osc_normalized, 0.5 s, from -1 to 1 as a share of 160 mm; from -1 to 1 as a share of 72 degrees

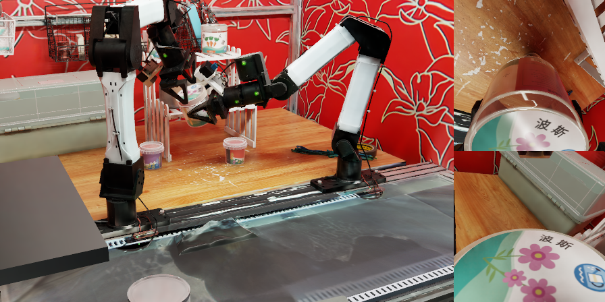R 254 27 190, 65 72 -26, 75 -54 38, 81. L 252 48 234, 12 -45 -89, 75 -55 38, 90. Camera -1078 549 550, 86 -40 -33, -42 -91 0

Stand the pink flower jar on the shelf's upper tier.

[0.369, -0.194, 0.338, 0.102, -0.004, -0.216, -0.53, -0.163, 0.487, 0.392, 0.196, -0.278, -0.388, -1.00]
